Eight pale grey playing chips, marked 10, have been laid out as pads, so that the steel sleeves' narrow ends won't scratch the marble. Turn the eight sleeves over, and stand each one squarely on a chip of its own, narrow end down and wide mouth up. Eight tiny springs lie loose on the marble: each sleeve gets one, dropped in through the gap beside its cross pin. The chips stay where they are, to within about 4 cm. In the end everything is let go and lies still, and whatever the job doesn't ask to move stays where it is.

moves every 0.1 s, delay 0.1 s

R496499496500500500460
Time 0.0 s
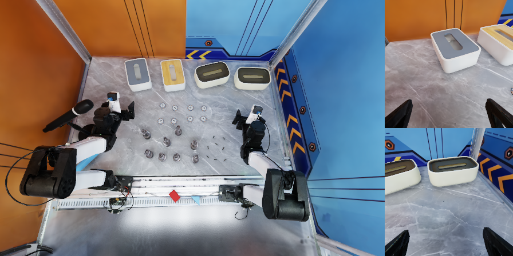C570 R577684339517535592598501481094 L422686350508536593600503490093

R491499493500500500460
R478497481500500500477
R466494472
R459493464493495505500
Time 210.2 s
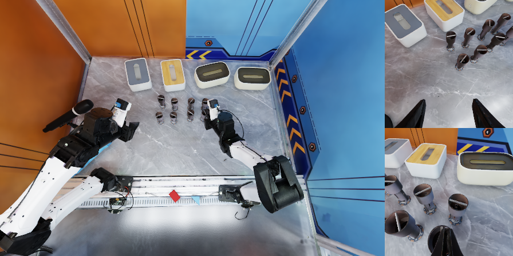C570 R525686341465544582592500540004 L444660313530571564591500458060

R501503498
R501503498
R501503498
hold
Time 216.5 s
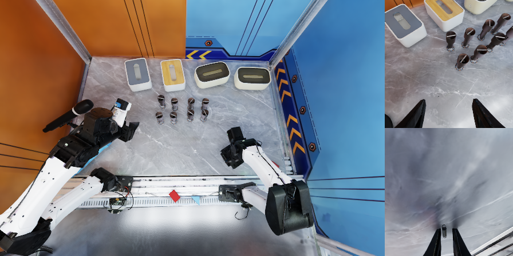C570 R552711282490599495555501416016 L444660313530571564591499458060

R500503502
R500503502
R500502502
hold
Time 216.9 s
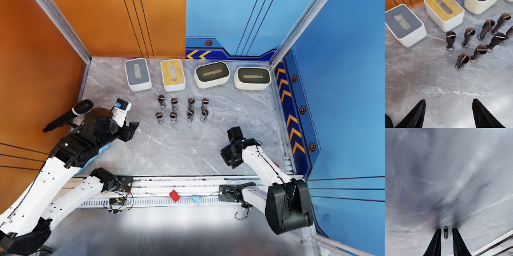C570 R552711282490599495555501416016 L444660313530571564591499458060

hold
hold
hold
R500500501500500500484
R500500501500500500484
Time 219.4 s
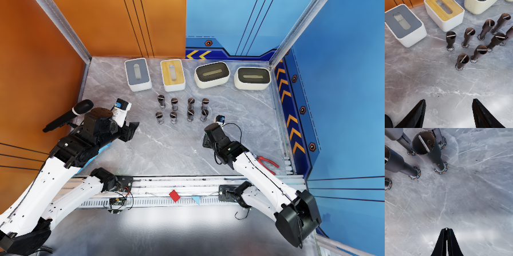C570 R527689310486583555598519495004 L444660313530571564591499458060

R456451559539479493497
R455449559540479494497
R453454560538482495497
R452458560536485497497
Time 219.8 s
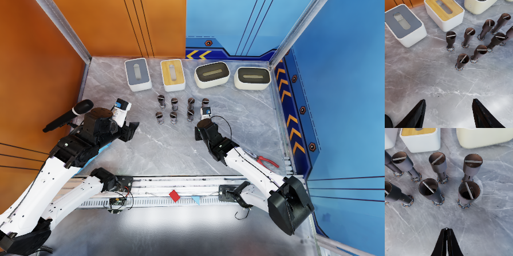C570 R516685324479566572597508522004 L444660313530571564591499458060

R461471546528490500497
R471481532521494503497
R482482518515497505497
R488484512512499506497
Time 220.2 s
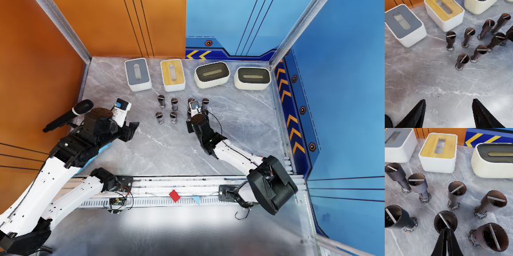C570 R506685335473553580594498533004 L444660313530571564591499458060

R491484507509499505497
R494486504507499504497
R495488502505499503497
R495490501504499503497
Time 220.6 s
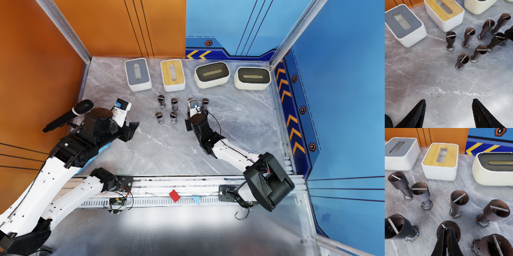C570 R505684338472548583594498533004 L444660313530571564591499458060

R496491501504499503497
R496491501504499503497
R496492500503499503497
R497494500502500502497
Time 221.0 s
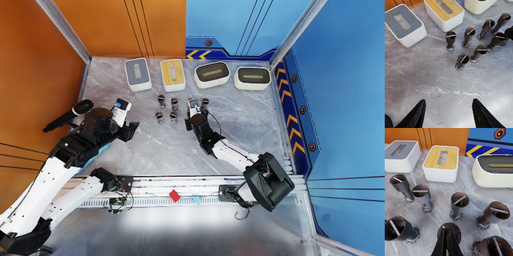C570 R504683338471546584594499533004 L444660313530571564591499458060

R498495500
R499496500
R500497500
R501497500
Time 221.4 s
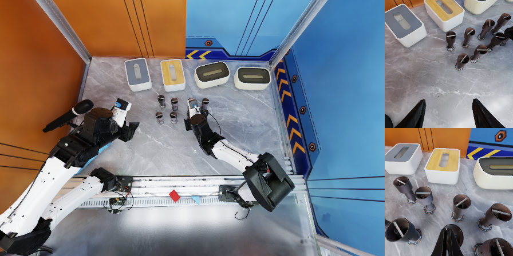C570 R504682338470545584594499534004 L444660313530571564591499458060

R501498500
R501498500
R501498500
R500498500
R500498500
R500498500
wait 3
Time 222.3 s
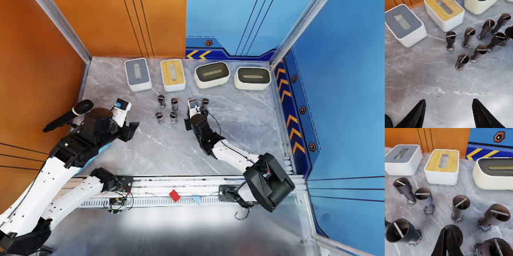C570 R504681338470545584594500533004 L444660313530571564591499458060

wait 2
R500504500
R500508500
R500511500
R500514500
R500516500
R499519500
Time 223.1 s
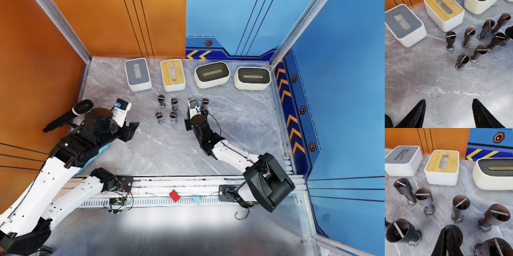C570 R504682338470544585594500533004 L444660313530571564591499458060

R499518500
R499515500
R500512500
R500510500
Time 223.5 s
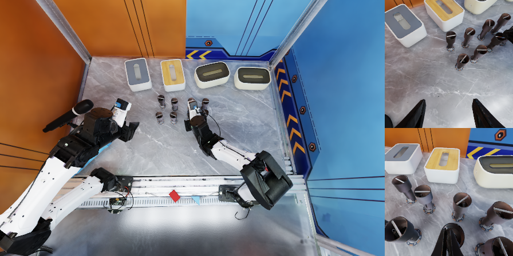C570 R504684338470544585594500533004 L444660313530571564591499458060

R501511500
R501511499
R500507500
R500502500
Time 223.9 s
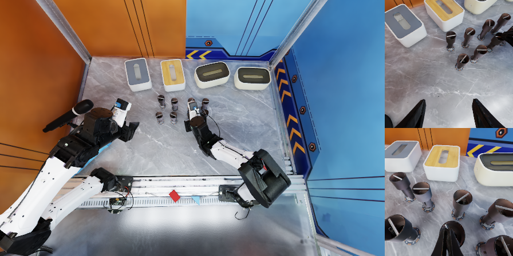C570 R504686338470545584594500533004 L444660313530571564591499458060

hold
hold
hold
hold
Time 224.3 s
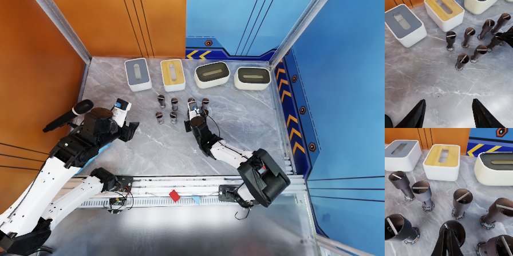C570 R504687338470545584594500533004 L444660313530571564591499458060

R500499500500500500540
R500499500500500500540
R500499500500500500540
R500498500500500500518
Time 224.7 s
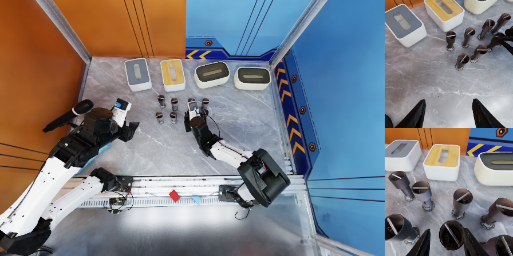C570 R504687338470545584594500533045 L444660313530571564591499458060

R500493500500500500511
R501488500
R511472500
R520455499
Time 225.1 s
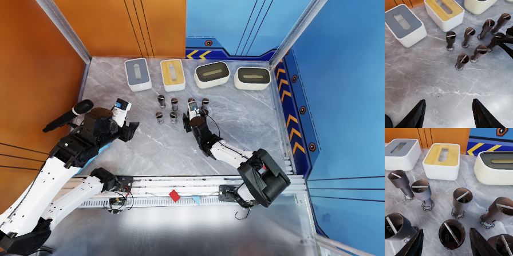C570 R504687337471546584594499533059 L444660313530571564591499458060

R525451499491505499500
R526458500480511496500
R522477496474512494500
R525497489470513492500
